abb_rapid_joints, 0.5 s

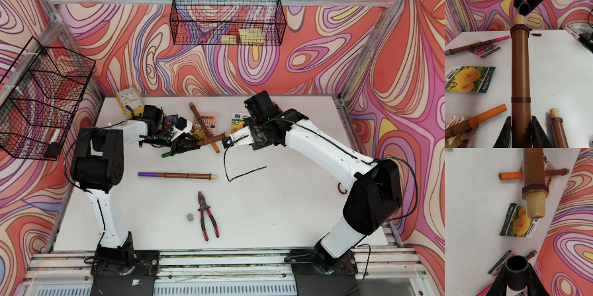R joints 35 95 81 -43 8 -81, 367 -84 194, 54 20 -82, 75 32 58, 21. L joints -7 116 73 -29 72 71, 377 98 121, -1 -96 -29, -100 1 0, 18. Camera -144 14 854, 57 -1 -82, -1 -100 1
T_ROB_R: MoveAbsJ [34.6,94.7,81.4,-42.7,7.7,-80.9], vmax, fine, tool0;
T_ROB_R: g_MoveTo 20.7;
T_ROB_L: MoveAbsJ [-7.1,116.0,73.4,-29.2,71.5,71.2], vmax, fine, tool0;
T_ROB_L: g_MoveTo 18.5;

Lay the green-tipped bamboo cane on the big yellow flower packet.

T_ROB_R: MoveAbsJ [36.9,98.0,83.8,-38.7,9.9,-80.9], vmax, fine, tool0;
T_ROB_R: g_MoveTo 0.5;
T_ROB_L: MoveAbsJ [-7.1,115.5,73.2,-29.3,71.4,71.1], vmax, fine, tool0;
T_ROB_L: g_MoveTo 0.0;
